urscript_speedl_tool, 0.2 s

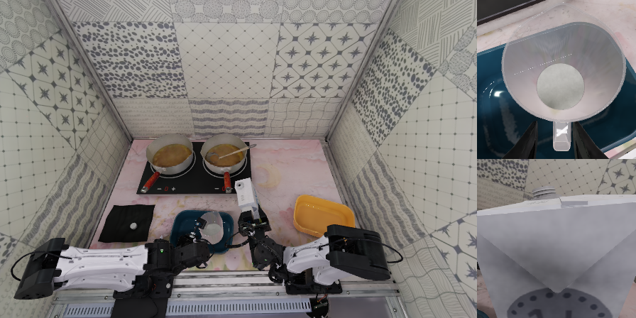R 53 689 339, -14 -3 99, 95 -28 13, 50. L -132 805 255, 26 75 61, 91 3 -42, 37. Camera 890, 1 78 63, 100 -1 0

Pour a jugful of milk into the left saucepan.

speedl(in_tool([-0.002, -0.005, 0.001, 0.00, 0.02, 0.00]), a=5) # right
rq_move(238) # right
speedl(in_tool([-0.003, -0.001, -0.001, 0.00, 0.00, 0.00]), a=5) # left
rq_move(151) # left
